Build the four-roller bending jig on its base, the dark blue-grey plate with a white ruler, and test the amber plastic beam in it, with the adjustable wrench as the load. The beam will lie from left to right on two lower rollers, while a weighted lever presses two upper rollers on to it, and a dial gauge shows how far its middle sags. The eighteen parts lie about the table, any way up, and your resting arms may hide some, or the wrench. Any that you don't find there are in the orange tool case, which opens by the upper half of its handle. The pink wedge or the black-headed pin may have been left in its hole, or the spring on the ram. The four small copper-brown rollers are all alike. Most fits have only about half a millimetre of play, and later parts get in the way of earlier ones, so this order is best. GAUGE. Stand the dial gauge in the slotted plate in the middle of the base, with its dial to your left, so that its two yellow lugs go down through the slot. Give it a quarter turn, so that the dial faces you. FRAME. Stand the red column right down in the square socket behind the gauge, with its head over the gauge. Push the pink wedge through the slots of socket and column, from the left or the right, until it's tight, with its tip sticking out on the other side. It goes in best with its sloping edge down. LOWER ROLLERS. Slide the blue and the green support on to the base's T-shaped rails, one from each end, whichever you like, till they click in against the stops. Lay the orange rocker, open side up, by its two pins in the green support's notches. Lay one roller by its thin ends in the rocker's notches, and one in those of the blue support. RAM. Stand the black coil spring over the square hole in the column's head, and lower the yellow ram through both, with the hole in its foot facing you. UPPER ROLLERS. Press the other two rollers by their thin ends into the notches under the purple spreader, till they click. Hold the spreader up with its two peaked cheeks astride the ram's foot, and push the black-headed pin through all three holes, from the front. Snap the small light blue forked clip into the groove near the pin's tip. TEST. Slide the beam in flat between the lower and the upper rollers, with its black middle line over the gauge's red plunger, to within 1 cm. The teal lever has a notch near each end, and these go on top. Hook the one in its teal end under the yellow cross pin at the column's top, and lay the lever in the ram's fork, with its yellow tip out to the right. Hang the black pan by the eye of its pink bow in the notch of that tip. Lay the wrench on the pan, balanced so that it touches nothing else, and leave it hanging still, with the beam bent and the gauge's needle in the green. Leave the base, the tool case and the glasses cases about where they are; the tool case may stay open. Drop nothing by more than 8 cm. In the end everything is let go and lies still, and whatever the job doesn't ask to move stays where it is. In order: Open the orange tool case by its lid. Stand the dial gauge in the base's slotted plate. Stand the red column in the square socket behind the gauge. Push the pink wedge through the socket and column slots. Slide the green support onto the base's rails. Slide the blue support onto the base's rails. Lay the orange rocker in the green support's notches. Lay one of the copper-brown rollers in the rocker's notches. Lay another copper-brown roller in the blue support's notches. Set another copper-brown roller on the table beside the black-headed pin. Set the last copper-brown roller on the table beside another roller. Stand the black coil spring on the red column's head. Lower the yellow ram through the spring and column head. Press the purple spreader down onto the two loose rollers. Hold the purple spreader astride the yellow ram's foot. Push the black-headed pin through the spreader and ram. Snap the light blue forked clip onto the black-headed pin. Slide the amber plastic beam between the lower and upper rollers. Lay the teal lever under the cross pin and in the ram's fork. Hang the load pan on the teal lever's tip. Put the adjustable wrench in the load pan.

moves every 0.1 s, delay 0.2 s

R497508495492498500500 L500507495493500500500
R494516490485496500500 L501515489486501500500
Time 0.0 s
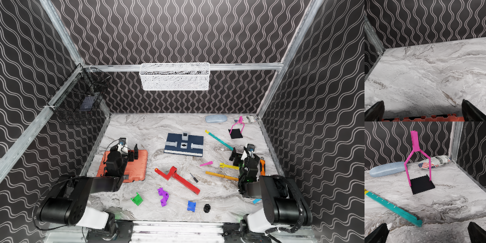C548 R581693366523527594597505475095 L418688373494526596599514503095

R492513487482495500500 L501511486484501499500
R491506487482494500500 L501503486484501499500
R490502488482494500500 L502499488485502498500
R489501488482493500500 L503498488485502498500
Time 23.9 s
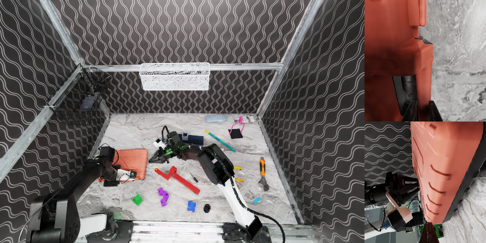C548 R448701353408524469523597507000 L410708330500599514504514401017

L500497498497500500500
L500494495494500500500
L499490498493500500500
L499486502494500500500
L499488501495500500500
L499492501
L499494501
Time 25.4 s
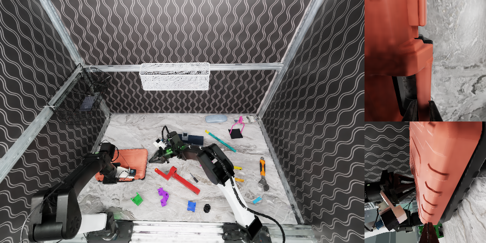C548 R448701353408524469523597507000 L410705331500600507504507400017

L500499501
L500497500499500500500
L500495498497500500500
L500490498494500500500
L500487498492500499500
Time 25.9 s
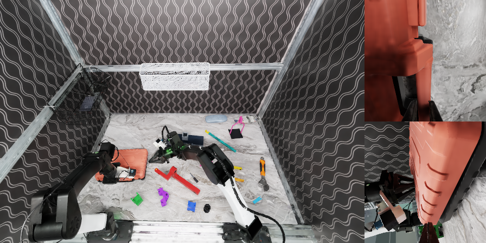C548 R448701353408524469523597507000 L410704330500600506504506400017

L500484500490500499500
L500482500489499499500
L500481501488500499500
L500481501488500499500
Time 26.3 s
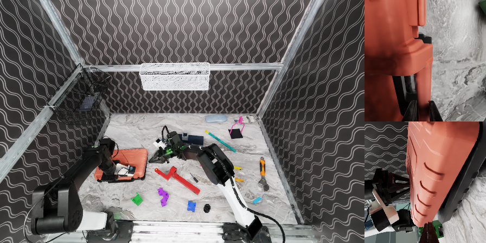C548 R448701353408524469523597507000 L410699331501600497504497400017

L500481502488500500500
L500481503488500500500
L500481504487500500500
L500481505487499500500
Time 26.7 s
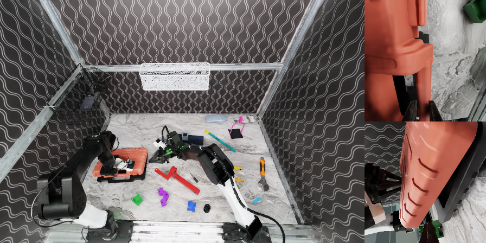C548 R448701353408524469523597507000 L410693333501599484504484401017

R497502499 L499483506489500500500
R494504499 L499485507490500500500
R487505498 L499489507493500500500
R481507498 L499493508496500500500
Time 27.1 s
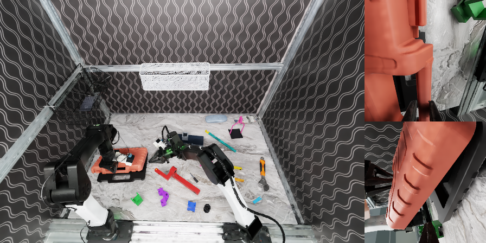C548 R447701353408524469523597508000 L410687336502596471504471405017

R478507497 L500497505
R479504498 L500499503
R484500501 L500501503
R486497503 L500501503
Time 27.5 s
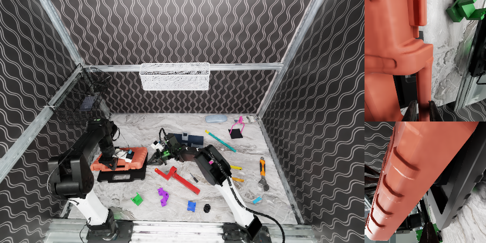C548 R442705350409525467524597507000 L409685337502595468504468405017

R487497504 L500501503
R487499502 L500501503
R487500501 L500501503
R487500500 L500501502
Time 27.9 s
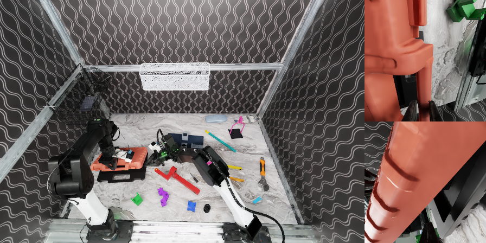C548 R440705350409525468524597507000 L409685337502595468504468405017

R487500500 L500501502
R490498502 L500501502
R492498503 L500501502
R494497504 L500501502
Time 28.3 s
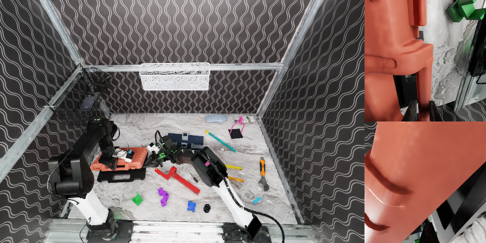C548 R438706349409525468524597507000 L409685337502595468504468405017

R495497504 L500501502
R495497504 L500501502
R495497504 L500501502
R496497503 L500501502
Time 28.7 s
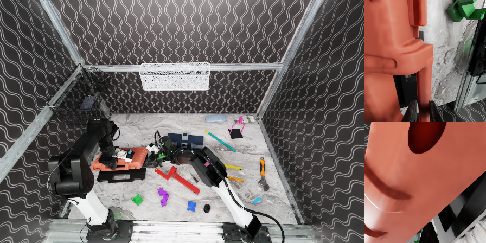C548 R437706349408525469524597507000 L409685337502595468504468405017

R497498502
R498499500
hold
hold
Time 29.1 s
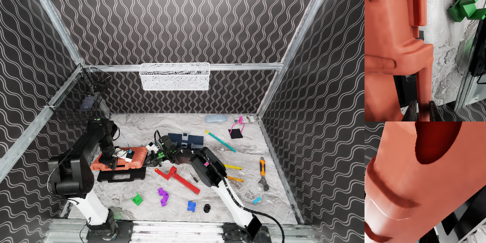C548 R436705350408525469523597507000 L409685338501595468504468405017

hold
L500504500502500500500
L500507500505500500500
L500509498506500500500
L500511495507500500500
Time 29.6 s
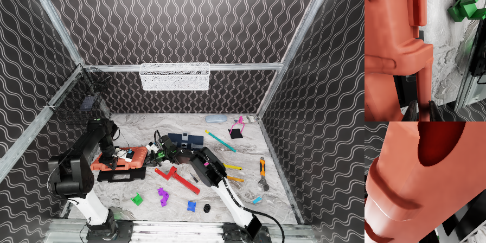C548 R436705350408524469523597507000 L409685337501595469504469405017

L500508496506500500514
L500505498504500500500
L500503500505500500517
L501502497506500499508
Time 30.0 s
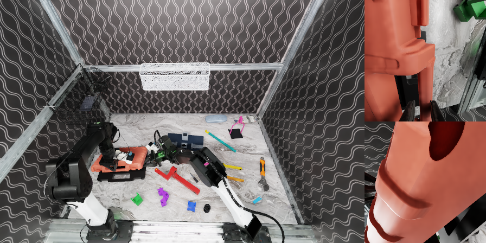C548 R436705350408524469523597507000 L409688338501597475504475403031

L500502497513499500500
L500500497518499500500
L500499498524499500500
L501499499526500500500
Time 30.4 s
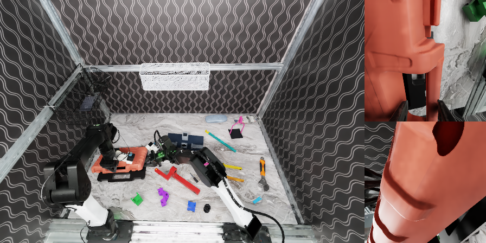C548 R436705350408524469523597507000 L409689338500599485504485401038

L501501499526500500500
L501503499525500500500
L501504498524501500500
R500497500 L502504497524501500500
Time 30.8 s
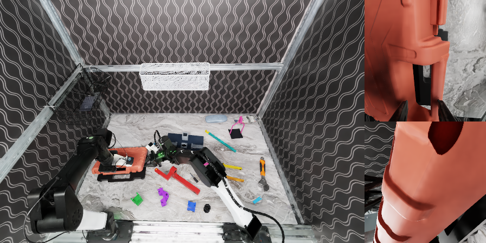C548 R436706350408525469524597507000 L409688338498599515504515401038

R500497501 L501504498525501500500
R500497501 L501503499525501500500
R500497501 L501504499524501499500
R500496501 L501504499523501499500
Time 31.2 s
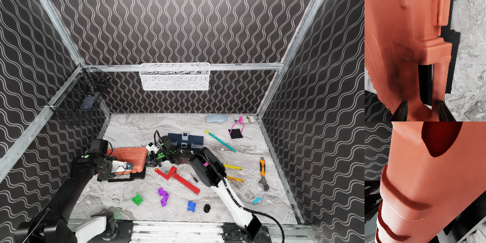C548 R436706349408525469524597507000 L409689337497592540504540408038

R500496501 L501506498517501499500
R499496501 L501507497512501500500
R499495501 L501507498506501499500
R499495501 L501507498503501499500
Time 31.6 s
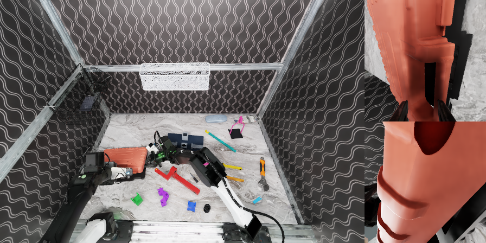C548 R436707349408525469525597506000 L409689336497582557504557418038

R499495501 L501507498
R499496501 L501507498
R499496501 L501509495
R499496501 L501510494
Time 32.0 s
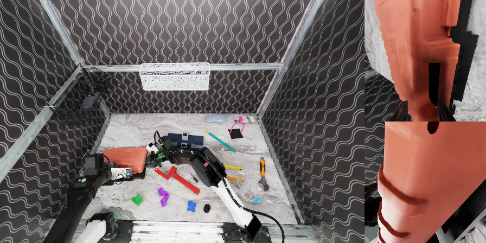C548 R436707349408525469525597506000 L409688337497579561503561421038

R499496501 L501509494
R500496501 L501505496
R500496501 L501505496
R499496501 L501505496
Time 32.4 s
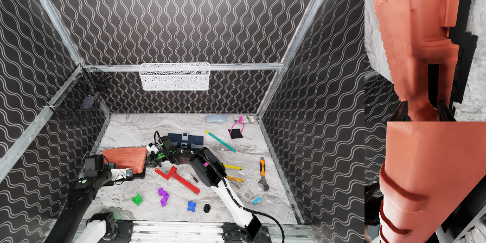C548 R436707349408525469525597506000 L409690337498579561503561421038

R499496501 L501504496
R500496501 L501503496
R500496501 L501503497
R500497501 L501502497
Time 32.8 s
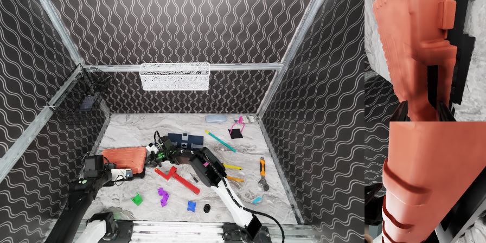C548 R436706349408525469524597506000 L410690336498579561503561421038

R500497501 L501502497
R500498501 L501502497
R500498500 L500502498
R500498500
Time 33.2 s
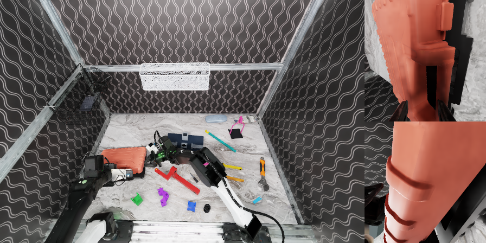C548 R436706349408525469524597507000 L410691336499580560503560420038

hold
L500495505
L499495505
L499495505
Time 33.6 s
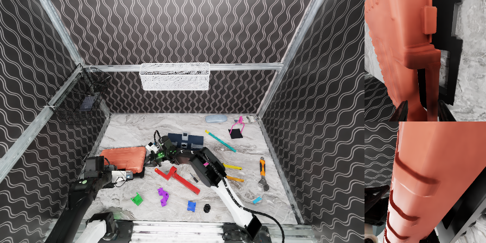C548 R436706350408524469523597508000 L410692334499582558504558418038

L499495505
L500495505
L499495505
L499496503
L499497502
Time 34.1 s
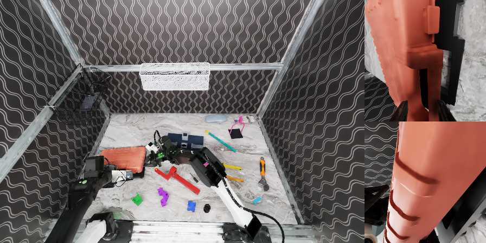C548 R436706350408524469523597508000 L410692335499581559503559419038

L499498502
L499498501
L499498501
hold
L499499499502500501500
L498500498505500501500
L497503496510499501500
L496509493513499501500
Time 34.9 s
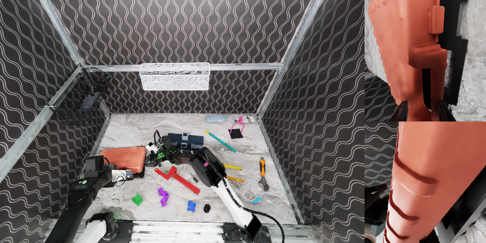C548 R436706350408524469523597508000 L410690335499579561503561421038

L496514495513499501500
L498513501513500501500
L500511508509502501500
L500513511505502501500
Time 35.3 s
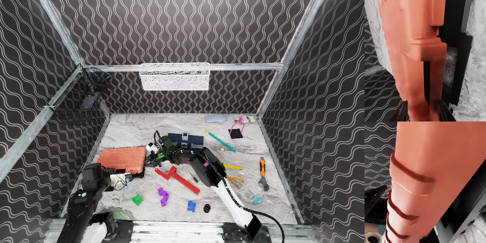C548 R436706349408525469524597507000 L408692334496569572505572431038

L500512513503502501500
R499498501 L500511514502502501500
R499498501 L501503513502502500495
R499498501 L501496512501501500495
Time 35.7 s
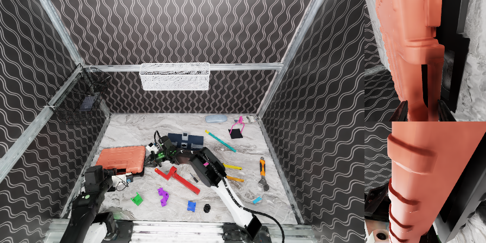C548 R436706349408525469524597506000 L408696336496568573505573432038

R499498501 L500484514502501500493
R499498501 L500473518504501501495
L500463523507501501500
L499459527509501501500
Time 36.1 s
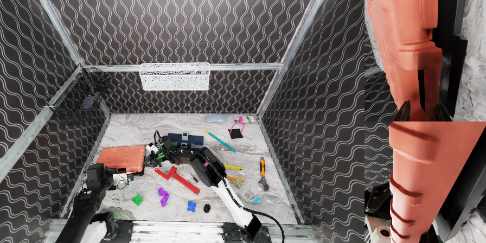C548 R436705350408524469523597507000 L408697338496572570505570429030

R501506499 L499459528511501501500
R501509499498500497500 L499460529512501501500
R501509499498500497500 L500466525511501501500
R501509499497500497500 L500471522510501501500
